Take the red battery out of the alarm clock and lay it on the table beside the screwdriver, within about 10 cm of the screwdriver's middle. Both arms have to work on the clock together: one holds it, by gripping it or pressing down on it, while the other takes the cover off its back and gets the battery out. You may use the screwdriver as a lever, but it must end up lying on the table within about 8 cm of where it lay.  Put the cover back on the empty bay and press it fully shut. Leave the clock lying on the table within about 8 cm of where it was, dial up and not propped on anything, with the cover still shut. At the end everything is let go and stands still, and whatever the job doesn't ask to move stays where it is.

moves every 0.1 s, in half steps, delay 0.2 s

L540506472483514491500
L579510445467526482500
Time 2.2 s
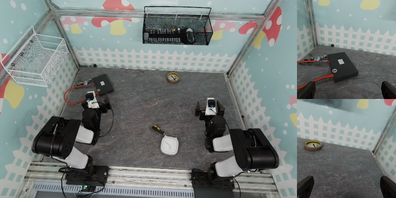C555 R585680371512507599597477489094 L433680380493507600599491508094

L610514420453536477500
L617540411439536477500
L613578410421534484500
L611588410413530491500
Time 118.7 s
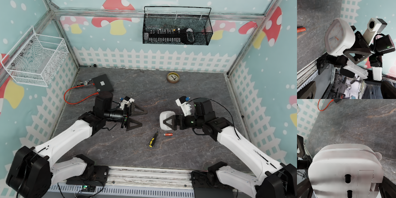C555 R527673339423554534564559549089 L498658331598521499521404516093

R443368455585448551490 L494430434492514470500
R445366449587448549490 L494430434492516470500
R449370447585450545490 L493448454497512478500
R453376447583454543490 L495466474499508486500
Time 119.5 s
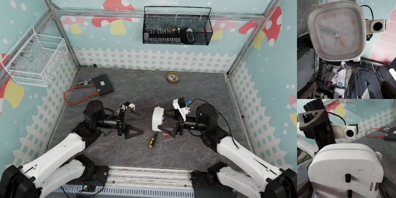C555 R514653330402511518521536591089 L497646319599503489506403523093

R495452486527494515490 L498492494506500496500
R497458486523494513490 L498494496
R497462486521494511490
R497464486519494511490
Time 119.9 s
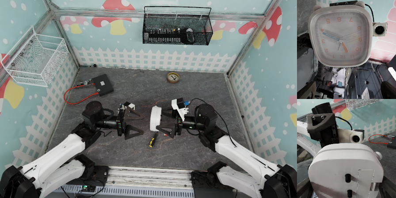C555 R512651329401507515517530594089 L497645318599501489504402522093

R497468486517496509490
R499472490514498507490
R502480494510498505490
R502488498506500504490
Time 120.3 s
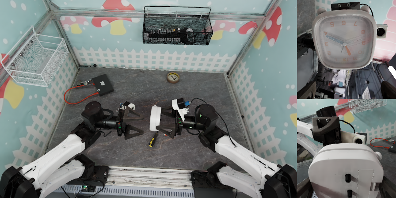C555 R512648328401503513514525596089 L497645318599501489503402521093

hold
hold
R502504502
R502504502
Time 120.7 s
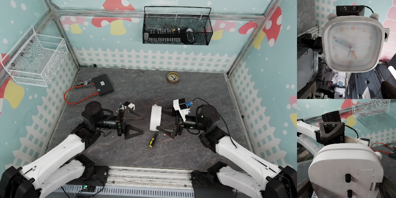C555 R512646327401501512512522597089 L497645318599501489503402521093

R502504502
R500504502
R500504502
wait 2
L508498500
L516496499502500500500
L524494499
L528490504
L533484508506496498500
L535478508508494496500
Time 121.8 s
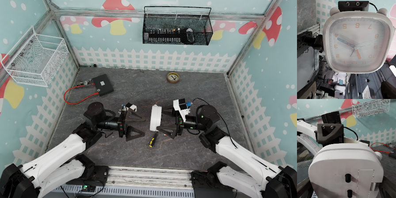C555 R512646327401501512512522597089 L499646316599502486505402522093

L537472510510494493500
L537468510510494493500
L531468518510494491500
L527474525508492494500
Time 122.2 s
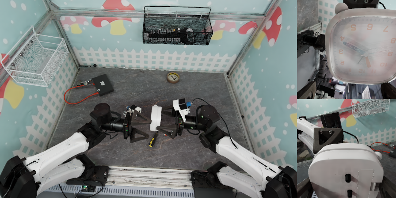C555 R512646327401501513513523597089 L504648315599503485507403522093

L518480535506492494500
L514482543504492496500
R498496496 L510484537504494496500
R498496496 L508488538502494498500
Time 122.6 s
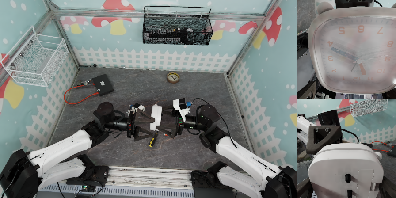C555 R512647328401502514514524596089 L507647317599502485505402519093

R498494494 L506490538
R498494494 L506490538
R500492494 L506492534
R500492494 L504492532
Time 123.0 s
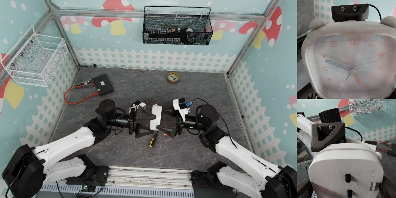C555 R512647328401502515515524596089 L508647320599502485504402518093

R500492494 L504494534
R500492494 L504496536
R500494498 L506496534
R500494500 L503494526
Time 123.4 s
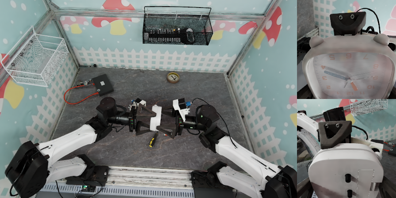C555 R512647328401502513513524596089 L508647323599501485504402518093

R500494502 L503494522
R502496502 L503494518
R502496504 L503494518
R502496504 L503494518
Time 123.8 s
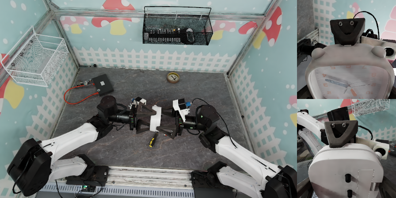C555 R512647327401502512512524596089 L509647324599501486503402517093

R502496504 L503496518
R502498504 L503496514
L503496510
L500498506
L500498504
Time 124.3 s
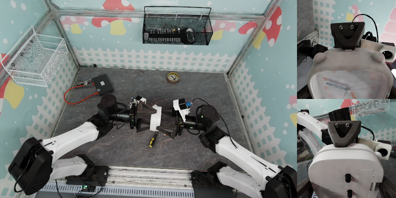C555 R512646327401501512512523597089 L509646326599501487503402518093

hold
hold
hold
L500500500500500500460
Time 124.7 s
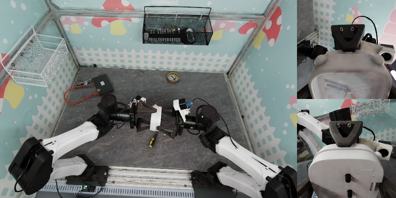C555 R512646327401501513512522597089 L509646326599501487503402519093

L500500498500500500460
L500500498500500500460
L500500498500500500460
L500500500500500500460
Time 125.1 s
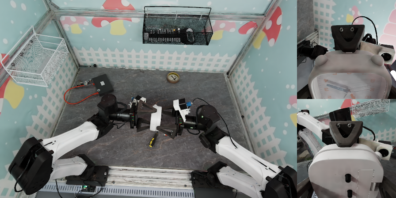C555 R512646327401501513512522597089 L509646326599501488503402519092

hold
hold
R498502500498500498514
R500502500498500500507
R500502500498500500506
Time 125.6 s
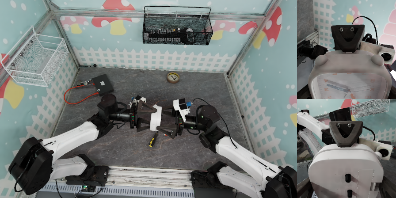C555 R512646327401501513512522597089 L509646326599501488503402519092

L500494498
L500492496504502496490
L500492496
R536504500498502498500 L492500496502500500490
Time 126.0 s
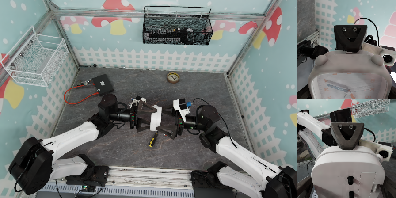C555 R512646327401501513512522597094 L509647327599502488505402521092

R572504500498504500500 L482506497502498504490
R601508518498518498500 L496536492495492520490
R604524528494526496500 L513562485490488535490
R599538555486536497500 L535590480489486553490
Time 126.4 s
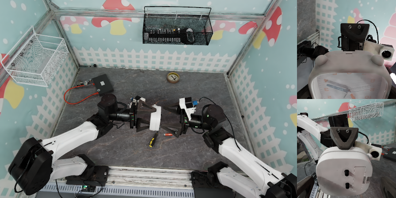C555 R522642330402498520520518596094 L508648328599504491506403522092

R598544575484546497500 L547602479490484567490
R601542588484554499500 L547604487498484576490
R603538594486560501500 L542612494505486584490
R608538600488564501500 L532616494513492587490
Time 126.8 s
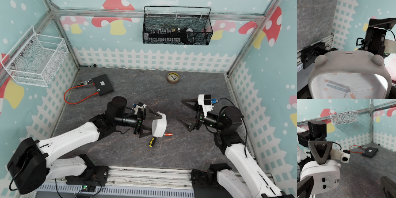C555 R537643339408498540539518590094 L515658324596526494526408528092

R612534606492568500500 L524612493517498587490
R578528574494548500500 L516606491523506585490
R545518544498530500500 L509598489525512585490
R517508517500514500500 L505592490529518583490
